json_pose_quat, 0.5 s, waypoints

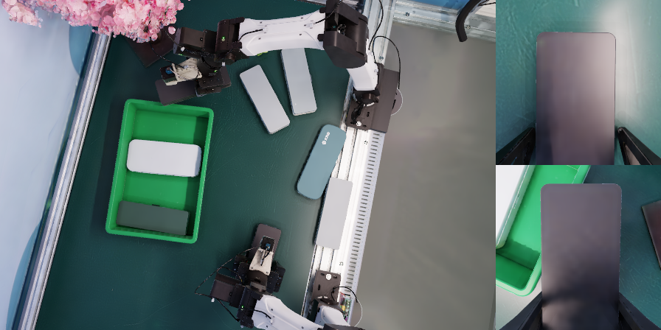R 459 -215 105, 36 22 -91, 49 -87 -2, 68. L 190 214 18, -4 -42 -91, -100 7 1, 86. Camera 250 88 1191, 3 -10 -99, -98 -22 0
{"right": {"position": [0.459, -0.215, 0.105], "rotation": [0.062, -0.944, -0.248, -0.206], "gripper": 0.068}, "left": {"position": [0.190, 0.214, 0.018], "rotation": [0.161, 0.666, -0.714, 0.145], "gripper": 0.086}}

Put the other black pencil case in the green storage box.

{"right": {"position": [0.504, -0.103, 0.113], "rotation": [0.017, -0.975, -0.076, -0.206], "gripper": 0.057}}
